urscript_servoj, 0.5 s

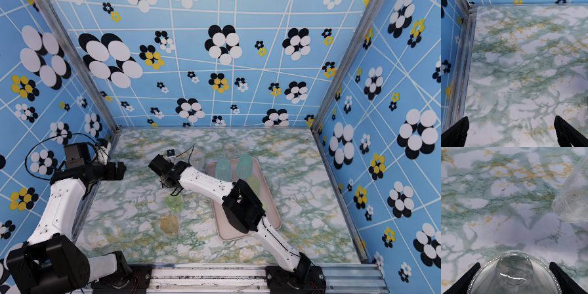R joints 57 140 125 -47 22 37, 368 152 85, 55 16 -82, 25 -97 -3, 71. L joints 18 73 60 -37 12 14, 341 382 193, 64 1 -77, 0 -100 -1, 91. Camera -112 -50 876, 63 1 -77, 0 -100 -1
servoj([0.9971, 2.4453, 2.1879, -0.8225, 0.3759, 0.6482]) # right
rq_move(56) # right
servoj([0.3219, 1.2767, 1.0447, -0.6488, 0.2018, 0.2489]) # left
rq_move(0) # left

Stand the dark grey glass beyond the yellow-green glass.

servoj([1.0060, 2.4606, 2.1230, -0.7566, 0.4111, 0.6730]) # right
rq_move(171) # right
